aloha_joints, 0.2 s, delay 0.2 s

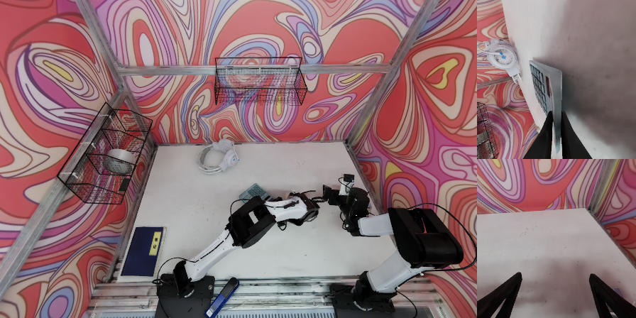R joints 2 98 25 50 1 3, 408 -297 76, 92 1 -40, -1 -100 -5, 93. L joints -61 144 113 -76 -49 -22, 323 8 32, 55 56 -62, -45 -44 -78, 12. Camera -106 99 869, 64 5 -77, 6 -100 -1
[-1.057, 2.516, 1.970, -1.319, -0.855, -0.376, 0.13, 0.044, 1.711, 0.436, 0.868, 0.022, 0.056, 1.00]

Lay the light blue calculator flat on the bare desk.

[-1.057, 2.516, 1.962, -1.311, -0.868, -0.376, 0.32, 0.044, 1.711, 0.436, 0.868, 0.022, 0.056, 1.00]
